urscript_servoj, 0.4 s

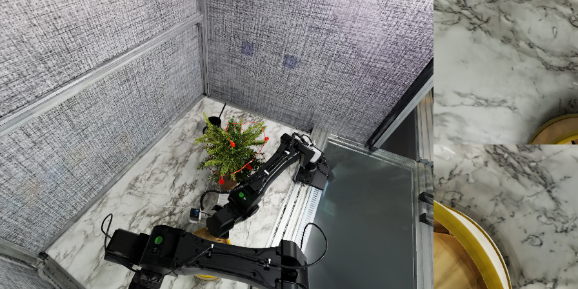R joints 69 138 118 -45 22 40, 252 199 61, 47 23 -85, 42 -91 -1, 7. L joints 20 85 81 -69 1 4, 300 406 204, 29 7 -95, 25 -97 0, 87. Camera 82 435 864, 33 -57 -75, -87 -50 0
servoj([1.2073, 2.4138, 2.0524, -0.7920, 0.3793, 0.7064]) # right
rq_move(235) # right
servoj([0.3416, 1.4914, 1.4176, -1.2028, 0.0179, 0.0762]) # left
rq_move(20) # left

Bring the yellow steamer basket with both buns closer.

servoj([1.2067, 2.4160, 2.0518, -0.8036, 0.3855, 0.7030]) # right
rq_move(255) # right
rq_move(22) # left
